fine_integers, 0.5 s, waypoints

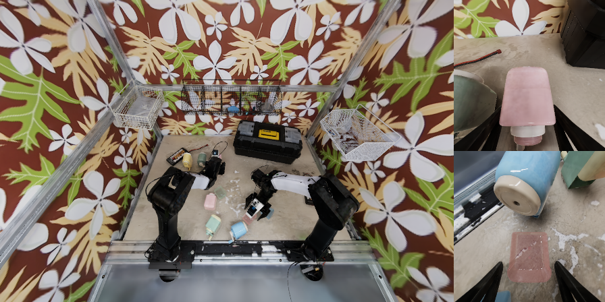R 162 -71 26, -45 41 -80, 68 73 -1, 77. L 457 126 41, 82 -8 -56, -10 -100 -1, 71. Camera -44 63 795, 63 0 -78, 0 -100 0
16214,-7073,2648,-9294,-23406,-3020,7697,45745,12628,4130,27380,-1386,14527,7083

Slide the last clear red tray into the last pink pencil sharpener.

15865,-6695,1978,-9334,-23290,-3164,7702,45869,12601,4486,27253,-1378,14692,7048
